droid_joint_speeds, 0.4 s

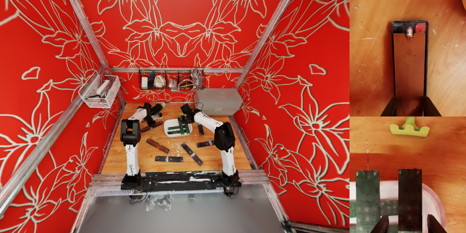R joints 32 124 104 -45 11 24, 458 -59 86, 45 6 -89, 9 -100 -1, 44. L joints -4 129 102 -55 10 57, 463 236 30, 13 -20 -97, -88 -47 -2, 30. Camera -106 68 851, 63 -3 -78, -3 -100 2

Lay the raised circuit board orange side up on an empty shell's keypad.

[0.00, -0.01, -0.01, 0.00, -0.01, 0.00, 0.52, 0.00, 0.00, 0.00, 0.01, 0.00, 0.00, 0.79]
